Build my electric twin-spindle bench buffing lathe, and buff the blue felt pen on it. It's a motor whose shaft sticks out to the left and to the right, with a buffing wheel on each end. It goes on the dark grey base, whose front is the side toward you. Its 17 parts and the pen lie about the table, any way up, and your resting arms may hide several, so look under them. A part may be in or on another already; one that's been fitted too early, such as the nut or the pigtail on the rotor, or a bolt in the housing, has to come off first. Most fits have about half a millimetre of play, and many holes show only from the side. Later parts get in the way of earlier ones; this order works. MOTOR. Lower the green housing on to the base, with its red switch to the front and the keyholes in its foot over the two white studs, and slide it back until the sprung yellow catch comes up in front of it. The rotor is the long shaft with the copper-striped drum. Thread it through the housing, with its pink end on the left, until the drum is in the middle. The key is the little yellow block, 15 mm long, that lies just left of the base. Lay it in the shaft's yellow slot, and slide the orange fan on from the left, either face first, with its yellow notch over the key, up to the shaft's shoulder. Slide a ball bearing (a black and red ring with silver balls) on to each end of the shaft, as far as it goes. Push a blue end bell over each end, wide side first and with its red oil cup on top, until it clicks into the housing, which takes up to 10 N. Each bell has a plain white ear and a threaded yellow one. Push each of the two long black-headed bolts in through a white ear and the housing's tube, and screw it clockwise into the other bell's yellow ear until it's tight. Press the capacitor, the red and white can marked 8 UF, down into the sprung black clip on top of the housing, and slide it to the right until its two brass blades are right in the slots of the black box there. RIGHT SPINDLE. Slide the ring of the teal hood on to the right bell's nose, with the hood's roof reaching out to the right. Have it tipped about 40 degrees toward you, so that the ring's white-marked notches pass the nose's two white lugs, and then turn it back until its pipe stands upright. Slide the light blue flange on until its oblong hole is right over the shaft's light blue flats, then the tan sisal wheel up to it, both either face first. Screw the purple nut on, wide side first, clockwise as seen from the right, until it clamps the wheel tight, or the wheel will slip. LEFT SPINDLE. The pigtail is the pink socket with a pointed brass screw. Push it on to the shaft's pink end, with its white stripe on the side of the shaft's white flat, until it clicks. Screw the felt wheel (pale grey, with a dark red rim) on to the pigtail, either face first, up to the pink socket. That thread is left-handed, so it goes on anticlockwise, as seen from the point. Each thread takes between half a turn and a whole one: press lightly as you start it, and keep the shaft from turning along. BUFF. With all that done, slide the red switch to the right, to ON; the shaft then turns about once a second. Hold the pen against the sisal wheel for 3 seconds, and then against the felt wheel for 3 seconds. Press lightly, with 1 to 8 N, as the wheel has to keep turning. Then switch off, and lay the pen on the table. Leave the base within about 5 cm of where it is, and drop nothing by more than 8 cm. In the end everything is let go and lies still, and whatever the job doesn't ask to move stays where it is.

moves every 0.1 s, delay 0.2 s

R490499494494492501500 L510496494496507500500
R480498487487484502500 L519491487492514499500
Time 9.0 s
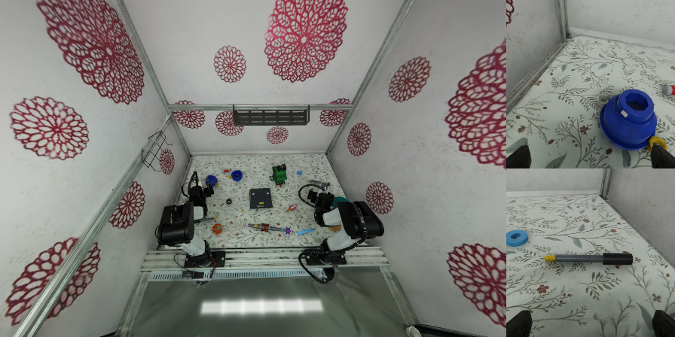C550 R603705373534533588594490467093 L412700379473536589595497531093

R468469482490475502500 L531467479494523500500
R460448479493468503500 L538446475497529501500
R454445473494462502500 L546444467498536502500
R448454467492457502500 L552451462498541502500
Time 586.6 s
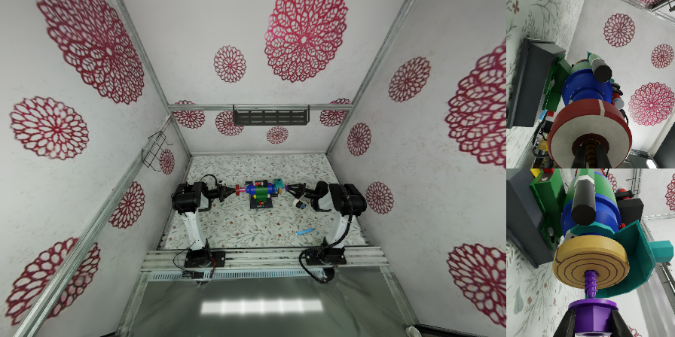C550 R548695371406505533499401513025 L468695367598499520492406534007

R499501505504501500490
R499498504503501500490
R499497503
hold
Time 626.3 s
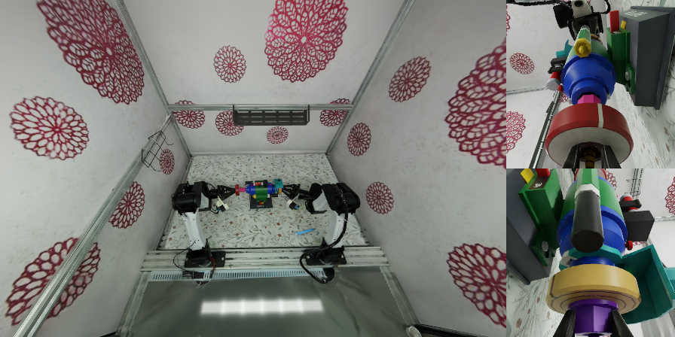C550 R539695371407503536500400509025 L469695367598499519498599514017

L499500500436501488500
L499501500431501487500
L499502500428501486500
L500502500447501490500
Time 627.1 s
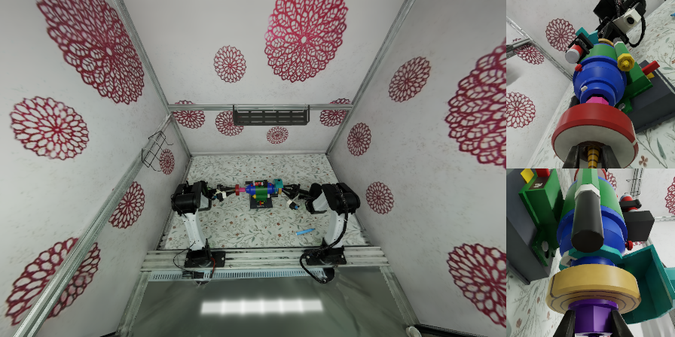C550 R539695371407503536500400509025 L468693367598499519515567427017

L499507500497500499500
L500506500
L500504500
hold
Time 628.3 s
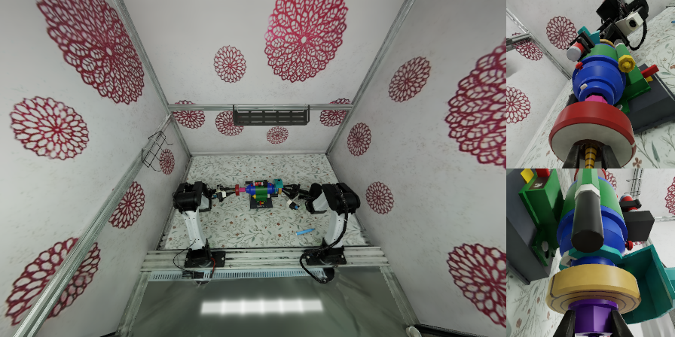C550 R539695371407503536500400509025 L468695367598499519516564425008

L500500500500500500494
L500501500500500500494
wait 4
R500500501501507500490 L500500500519500504494
R500500502501513500490 L500500500539500508494
R500500503501513500490 L500500500555500511494
R500500503499510500490 L500501499563500512494
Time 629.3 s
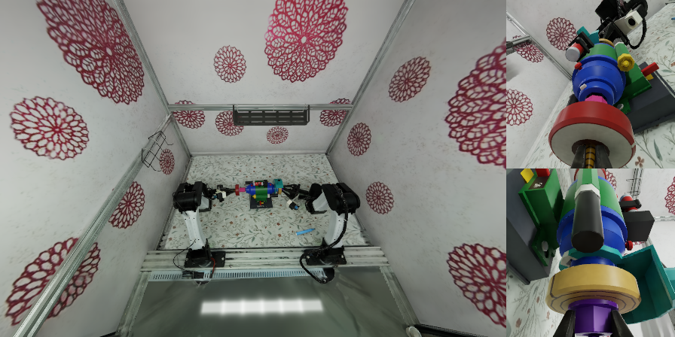C550 R539695370408503538500400507025 L468695367598499519514574434008

R500501504496507500490 L500500498569500513494
R500501504495506501490 L500499498573499514494
R500501504494505501490 L501499498555500511494
R500501504495505501490 L501499499537500507494
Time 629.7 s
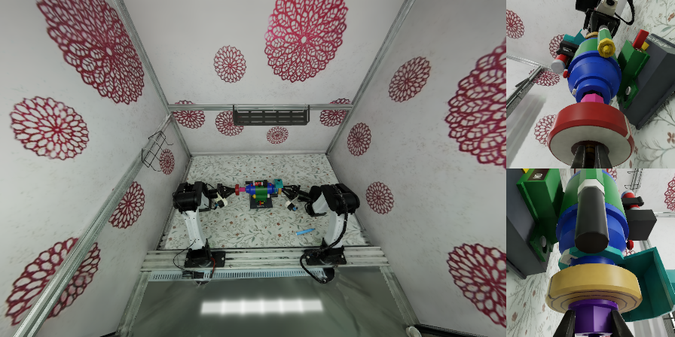C550 R539695370410502543499400503025 L468695367598499519504599485008

R500501504495505501490 L500498499520500504494
R500501504495505501490 L500498499511499502494
R501501504494505501490 L500498500506499501494
R500501504495505501490 L500498499504500501494
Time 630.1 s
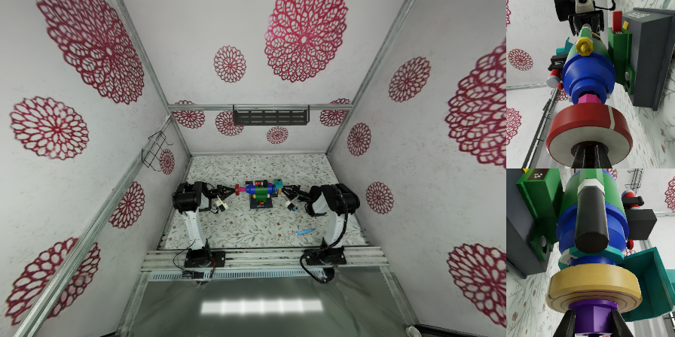C550 R539695370410502543499400503025 L468695367598499519499599513007

R500501504495505501490 L500498500503499501494
R500501504495505501490 L500498500
R500501504495504501490 L500498500
R500501504495504501490 L500498500
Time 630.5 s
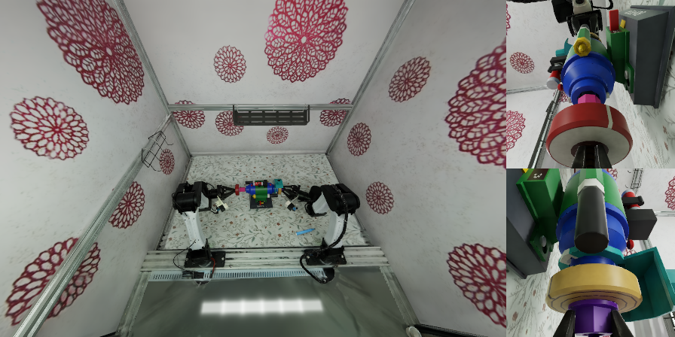C550 R539695370410503543499400504025 L468695367598499519498599516007

R500501504495504501490
R500501504495504501490
R500501504495504501490
R500501504495504501490
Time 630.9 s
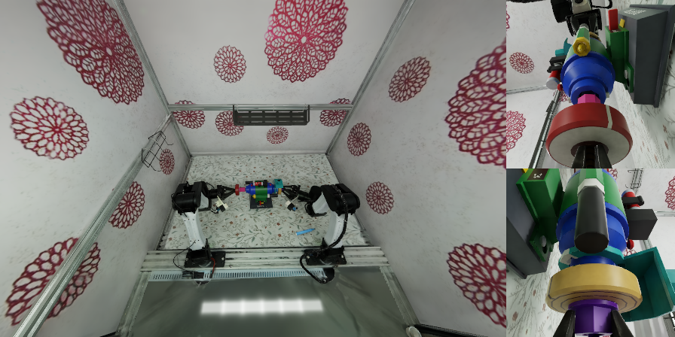C550 R539695370410503543499400504025 L468695367598499520497599516007

R500501504495504501490
R500501504495504501514 L500498500500501500516
R500501504495504501512 L500498500500501500516
R500501504495504501510 L500499500500501500513
R502498504498505501500
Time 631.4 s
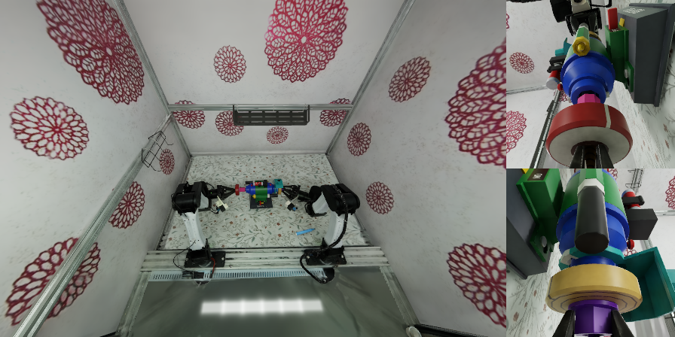C550 R539696370410503543499400506036 L468695367598499520497598518021

R502498504499505501500
R502498504499504500500
R501497502501503500500 L500502498
R500497501502501499500 L500503497500502500500
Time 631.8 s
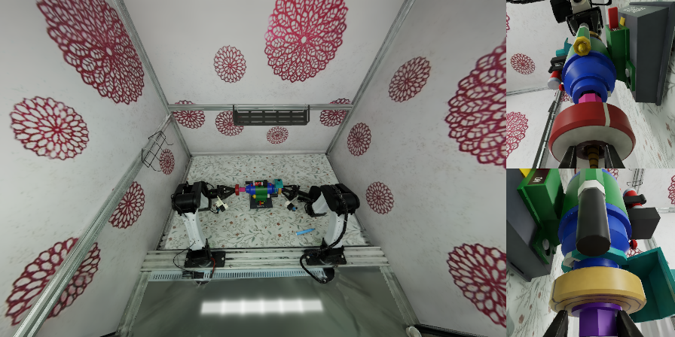C550 R539696370410504543500400508036 L468695367598499520497598518022

R503497499504499499500 L494502498500500499500
R506497497506497499500 L487502499499499499500
R518501495504498498500 L477501498498495499500
R530506494502500497500 L470501497497491499500
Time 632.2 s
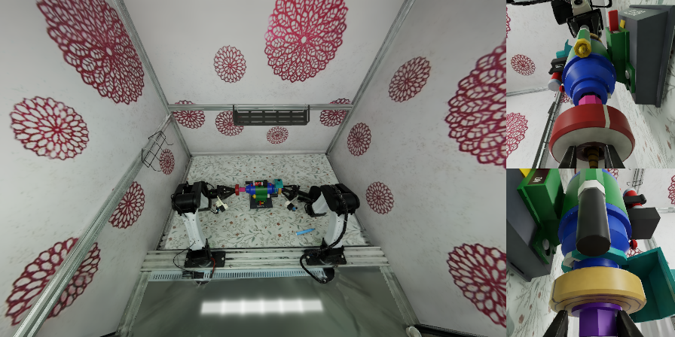C550 R539696370409504542500400507036 L467695367598499519497598519022

R540513490495507493500 L474492501496491499500
R550519493488517490500 L481480506496493499500
R547517489481523484500 L490461515499493500500
R541521483475525479500 L494451521499492500500
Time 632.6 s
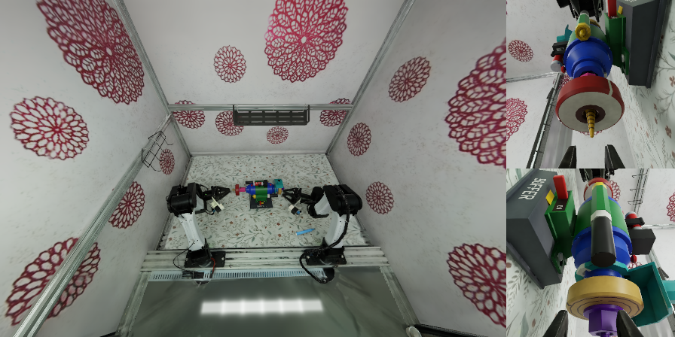C550 R544697362407508536495401509036 L458693368596499529496599516022

R538528475467528474500 L489454524492488498500
R540539469461531471500 L483463524484484495500
R543548462455533468500 L480482520473483491500
R545549456453534466500 L477494518467483488500
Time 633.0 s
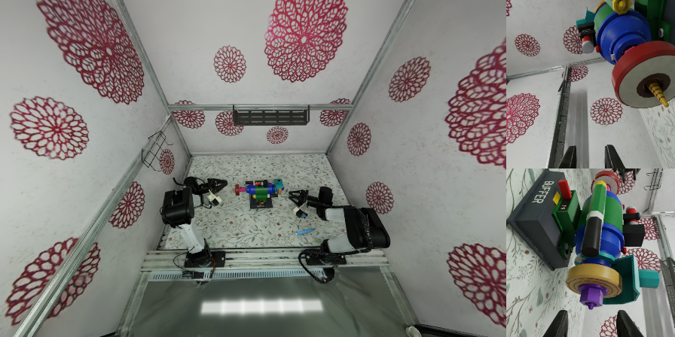C550 R549692355415526545483404522036 L457676372594499535495598518022

R547545454454534464500 L477505515463483486500
R550541454455534464500 L478511512462484485500
R551539453456534464500 L480517507460484485500
R552535453458534464500 L482523502459485484500
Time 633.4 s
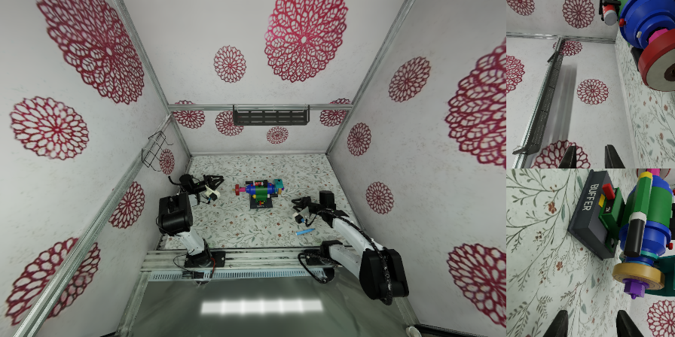C550 R553697342434561544467423555036 L450675375587502548505599487022

R551529453462532464500 L484529497458485483500
R551523454465532464500 L486534494457486483500
R549519456468529464500 L489536491457486483500
R547516458470526464500 L491535489457486483500
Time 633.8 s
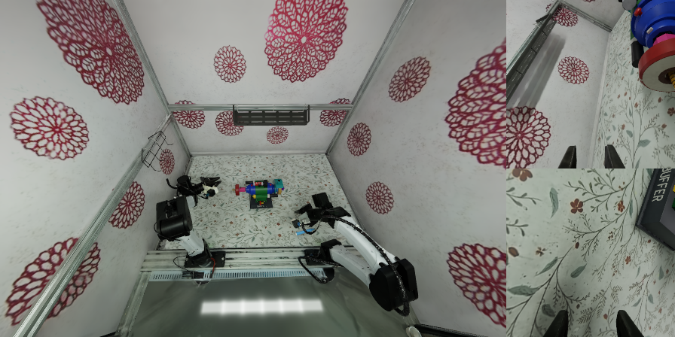C550 R558704327460588526462459583036 L446681375581509558524585453022

R544513466476521468500 L494535484457487483500
R541510473481518471500 L495535482457487483500
R536505485490514477500 L500534478457487484500
R531500495496511483500 L504533475457487484500
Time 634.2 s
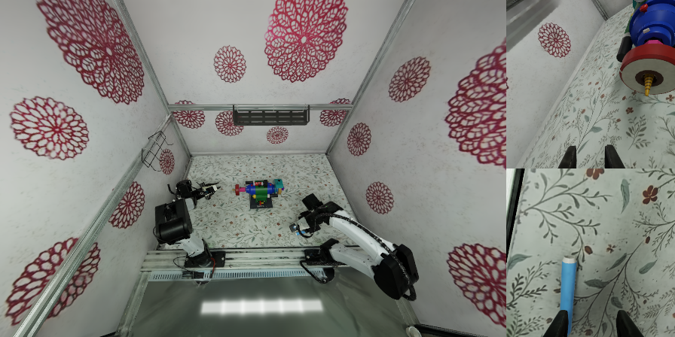C550 R562709315484599501467493594036 L444689371577521561542555428022

R528498501500509486500 L508528471457488485500
R526498503501507487500 L511524469458488485500
R525498504501506488500 L516515469462489488500
R524498505502506488500 L521508468465490489500
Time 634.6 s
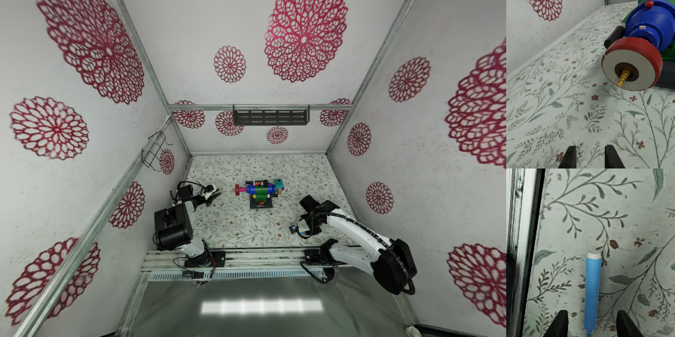C550 R564709312489599497471499596036 L446696363574533559557516420022

R521499505502505489500 L527491471475493493500
R517500504502503491500 L530478474483495496500
R513501503501502493500 L532463477495498498500
R508500503501501496500 L532455480503500499500
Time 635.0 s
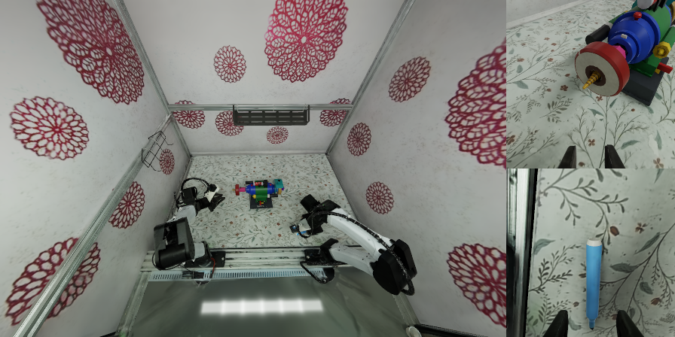C550 R568709313495600498474500597036 L455692354574541554561493421022

R504500502 L525460485506501500500
L519468491507501500500
L508482499503499500500
L502490505
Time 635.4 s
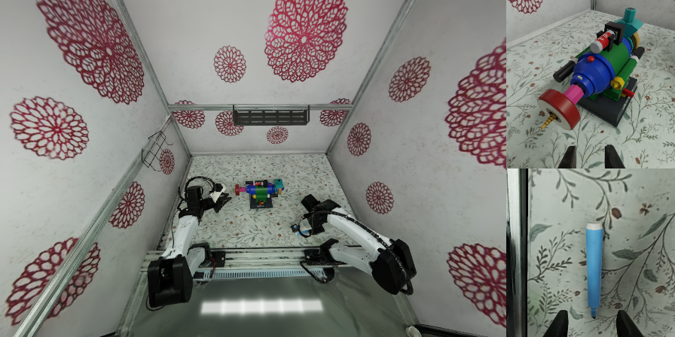C550 R570709314499600499476501597036 L465678346576537553558498419022

L498493507
L498493508503499501500
L499492508503499501500
L499492508504499501500
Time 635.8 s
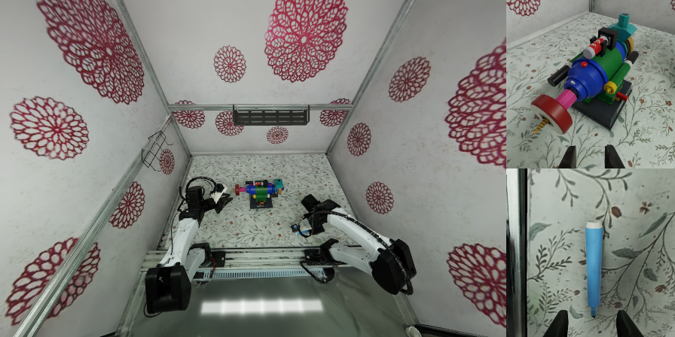C550 R570709314500600499476501597036 L466678346576537553559497419022

L499493507504499501500
L499495505503500500500
L500496504
L500496503
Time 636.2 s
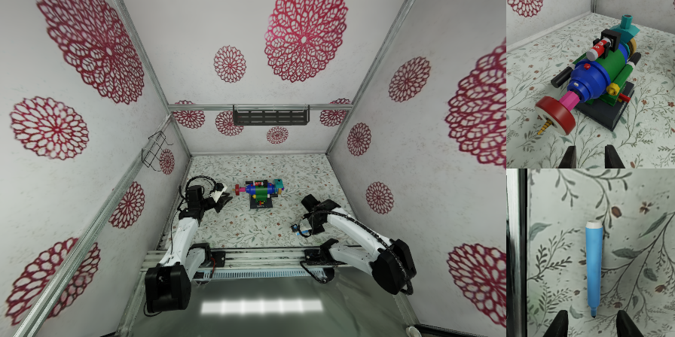C550 R570709314500600499476501597036 L466677347575537554559498420022

L500496501
L500498500
hold
hold
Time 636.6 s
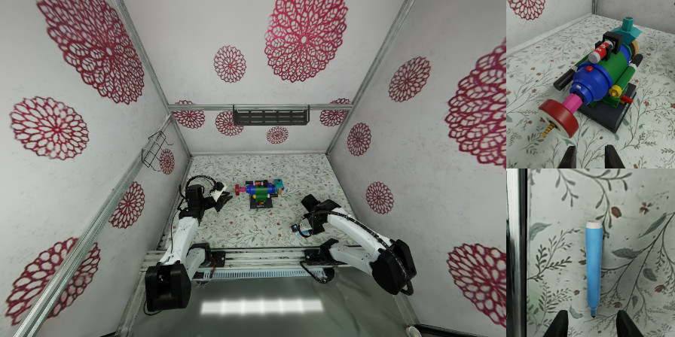C550 R570709314499600499476500597036 L465676348575537555559499420022

hold
hold
R498511503501499500500
R496521506502499501500
R497531504
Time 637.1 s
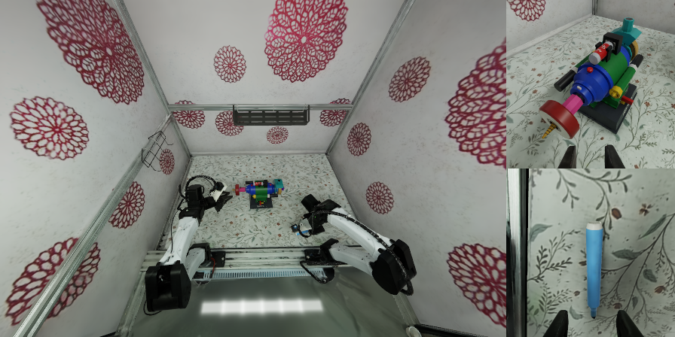C550 R570709314499600500475500597036 L465676348575536555559500420022

R498535502500499500500
R498529501
R498522502501500500500
R498513503
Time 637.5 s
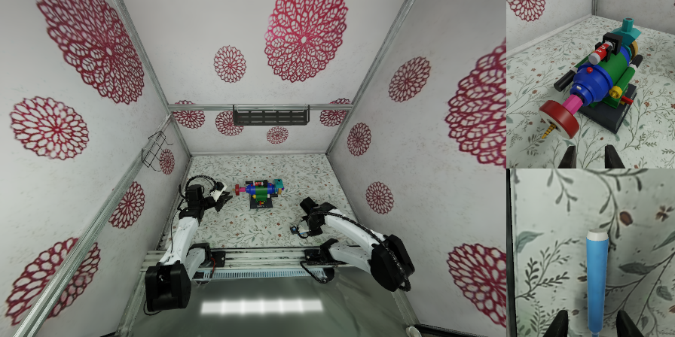C550 R570718313499600498475502597036 L466676348575536555559499419022

R498509502
R499506500
R500506498
R501506497
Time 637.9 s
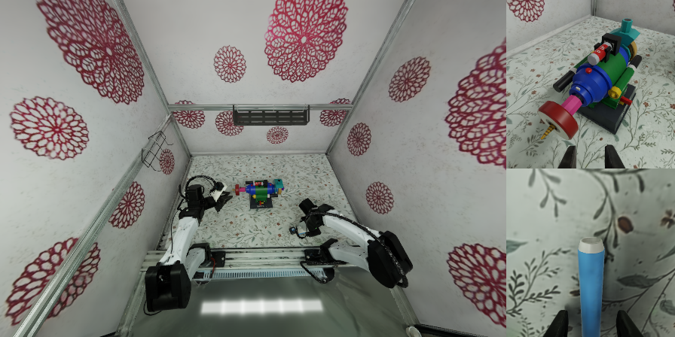C550 R569720315498600500475499597036 L466676348576536555559499419022

R501506496
R501504497
R500502499
hold
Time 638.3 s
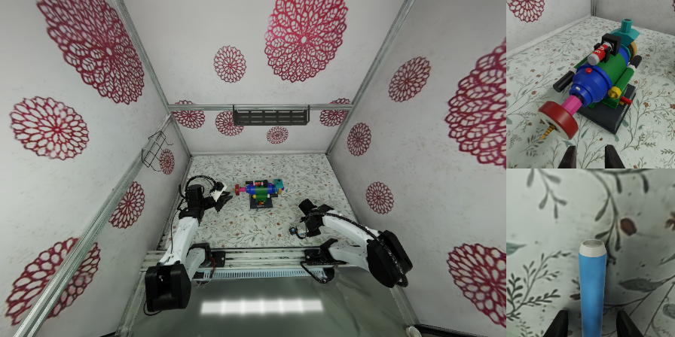C550 R570721314499600499475500597036 L466676348576536555559499419022

hold
hold
hold
R501500499500499500463
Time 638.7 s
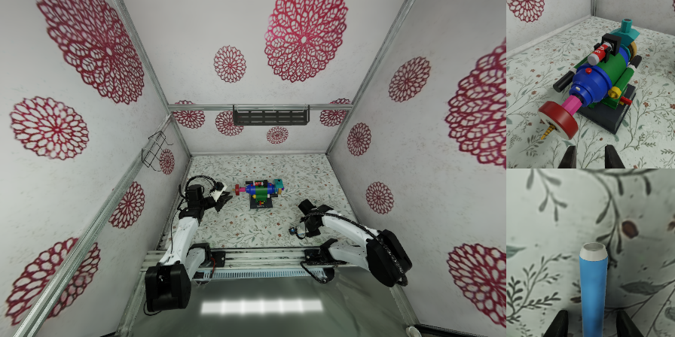C550 R569721314499600499475500597036 L466676348576536555559499419022

R501500499500499500463
R501500500500499500485
R501500500500500500487
R501500500500500500487
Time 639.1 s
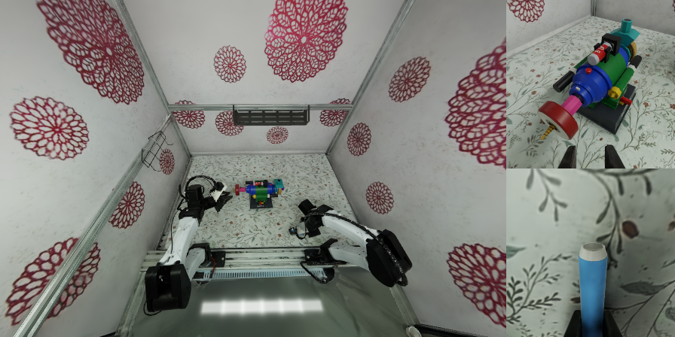C550 R569721314499600500475500597014 L466676348576536555559499419022

R501500500500500500487
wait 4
R501489499
R501479498499502499490
R496475502500503500490
R490474508501504500490
R481481513500503500490
R472486516
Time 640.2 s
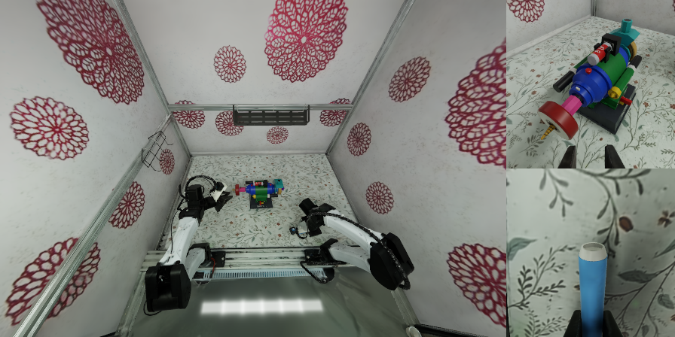C550 R569716315498600501476499597014 L466676348576536555559499419022

R467489520500501500490
R464490523
R470494523503502502490
R476500520504502502490
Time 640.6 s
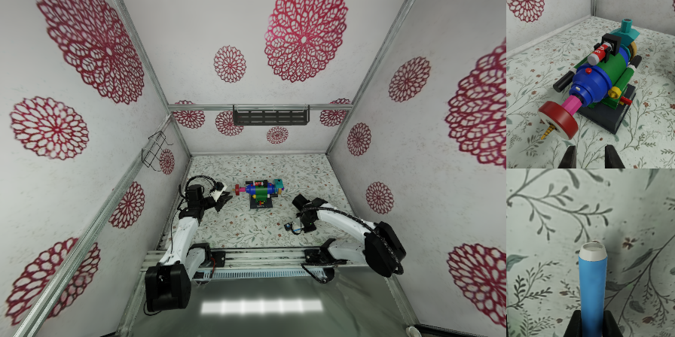C550 R561713318500600497474503596014 L466676348576536555559499419022

R487510512503502502490
R492516507502502501490
R495513505
R496509503
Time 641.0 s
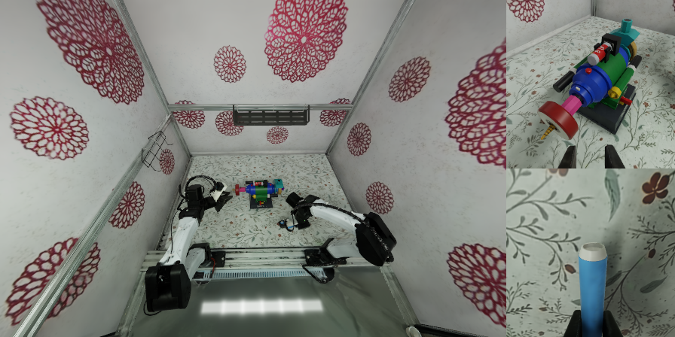C550 R556716322500600499474501596014 L466676348576536555559499419022

R495502505
R495500504
R497500503
R497500503
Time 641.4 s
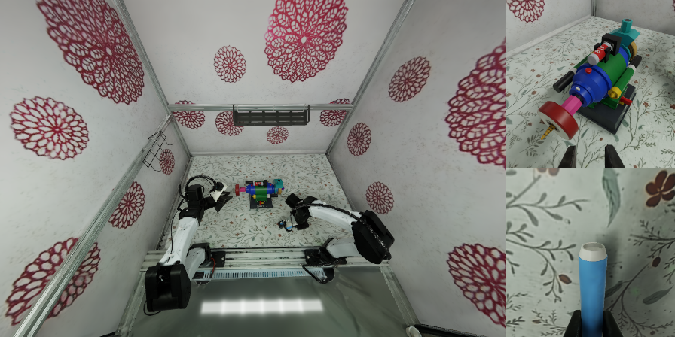C550 R556718322499600499474501597014 L466676347576536555559499419022

R498500502
R498500502
R499500502
R499499502
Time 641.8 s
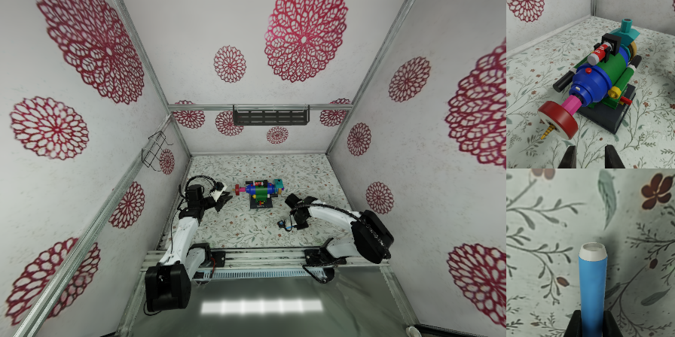C550 R555718322499600499475501597014 L466676347576536555559499419022

hold
hold
hold
hold
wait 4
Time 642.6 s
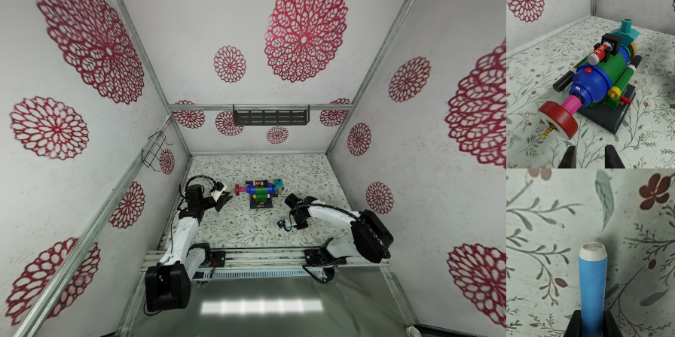C550 R555718322499600499475500597014 L466676347576536555559499419022

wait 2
R500503500
R500506500
R500508500
R500509500
R501510498
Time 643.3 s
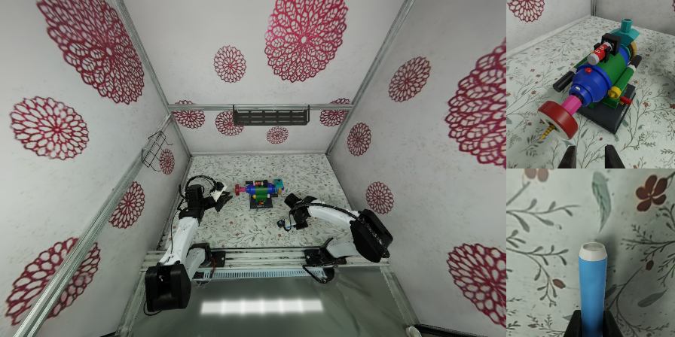C550 R555718323499600499475500597014 L466676347576536555559499419022

R503512496
R504511495
R503509495
R503506496
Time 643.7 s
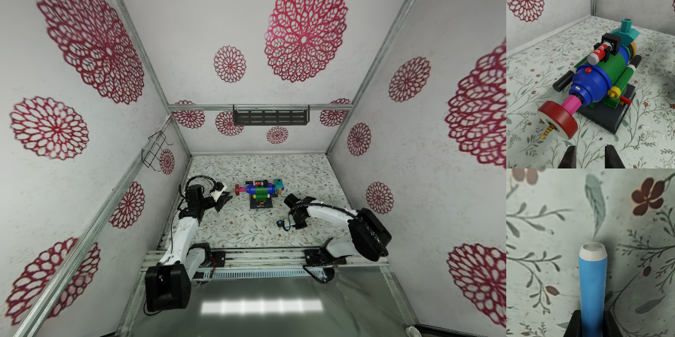C550 R555720323499600500475500597014 L466676347576536555559499419022

R503506496
R504506495
R504506495
R503504496
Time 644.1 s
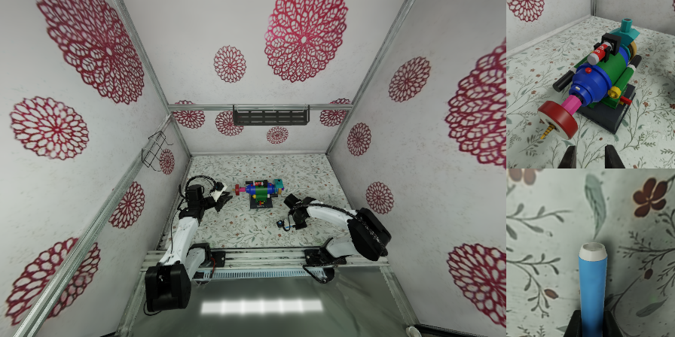C550 R555721323499600500475499597014 L466676347576536555559499419022

R502502497
R502502497
R502502498
R502502498
R502502498
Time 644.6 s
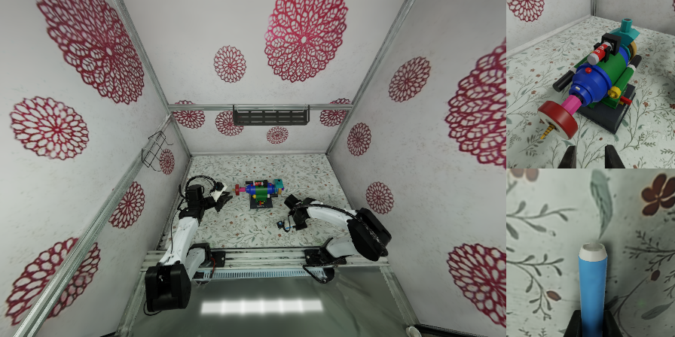C550 R555721323499600500475499597014 L466676347576536555559499419022

R502502497
R502502498
R502502498
R502502498
R502502498
R502502498498500499519
R502502498498500499519
R501502498498500499516
R501502495
R502502495497501499500
